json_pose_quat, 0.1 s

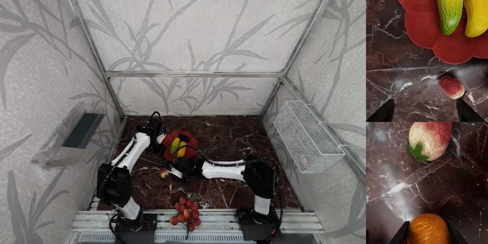R 193 76 50, 17 34 -92, 90 -44 1, 44. L 321 213 149, 19 -2 -98, -43 -90 -7, 78. Camera -136 78 907, 67 -3 -74, -5 -100 0
{"right": {"position": [0.193, 0.076, 0.050], "rotation": [0.101, -0.831, -0.520, -0.168], "gripper": 0.044}, "left": {"position": [0.321, 0.213, 0.149], "rotation": [0.012, -0.970, 0.225, -0.094], "gripper": 0.078}}

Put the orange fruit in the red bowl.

{"right": {"position": [0.242, 0.042, 0.124], "rotation": [0.100, -0.844, -0.497, -0.177], "gripper": 0.040}, "left": {"position": [0.273, 0.256, 0.147], "rotation": [0.003, -0.998, 0.036, -0.046], "gripper": 0.081}}
